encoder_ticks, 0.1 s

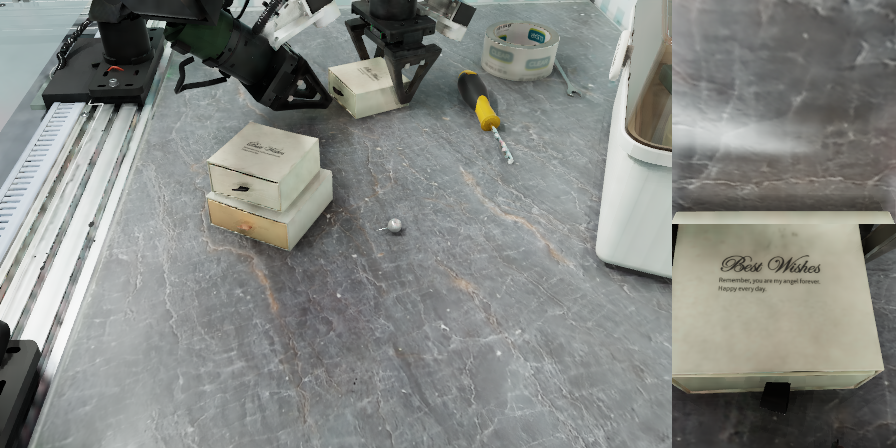R joints 73 129 82 -6 36 36, 255 164 28, 71 28 -64, 39 -92 3, 28. L joints -16 116 80 -54 0 -37, 353 207 25, -2 1 -100, 38 -93 -1, 79. Camera 247 -517 388, 4 77 -64, 100 -6 -1
2876,3515,2985,1977,2457,2459,28,1867,3372,2957,1431,2049,1626,79

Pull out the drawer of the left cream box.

2860,3532,3016,1990,2445,2439,28,1867,3372,2956,1431,2049,1626,77
